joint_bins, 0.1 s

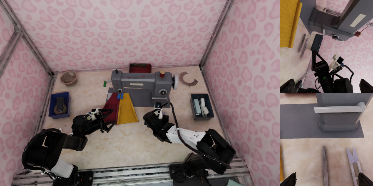R joints 42 79 33 -4 34 37, 300 -161 81, 76 -7 -64, -11 -99 -3, 87. L joints -17 92 16 68 46 -101, 286 87 137, 45 -89 -11, 30 4 95, 92. Camera -137 -36 998, 55 -4 -83, -7 -100 0

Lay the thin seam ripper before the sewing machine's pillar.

128 128 130 126 129 129 255 128 128 128 128 128 128 255
